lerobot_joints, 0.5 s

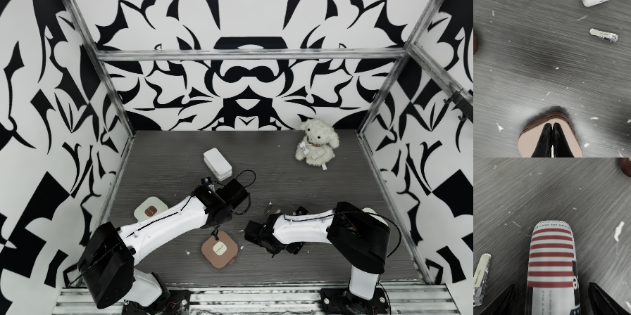R joints 60 108 57 -55 44 112, 225 -145 27, 50 -50 -70, -71 -71 0, 74. L joints -47 85 63 -56 -22 -62, 242 135 121, 39 12 -91, 28 -96 0, 0. Camera -122 67 885, 63 -1 -78, -1 -100 1
{"right_j1.pos": 60.0, "right_j2.pos": 107.9, "right_j3.pos": 57.0, "right_j4.pos": -55.1, "right_j5.pos": 43.6, "right_j6.pos": 112.1, "right_grip.pos": 83, "left_j1.pos": -46.6, "left_j2.pos": 84.6, "left_j3.pos": 63.0, "left_j4.pos": -55.7, "left_j5.pos": -22.5, "left_j6.pos": -61.7, "left_grip.pos": 0}

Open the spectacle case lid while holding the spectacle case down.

{"right_j1.pos": 59.5, "right_j2.pos": 101.8, "right_j3.pos": 61.3, "right_j4.pos": -64.4, "right_j5.pos": 43.1, "right_j6.pos": 111.3, "right_grip.pos": 83, "left_j1.pos": -46.6, "left_j2.pos": 84.6, "left_j3.pos": 63.0, "left_j4.pos": -55.7, "left_j5.pos": -22.5, "left_j6.pos": -61.7, "left_grip.pos": 0}
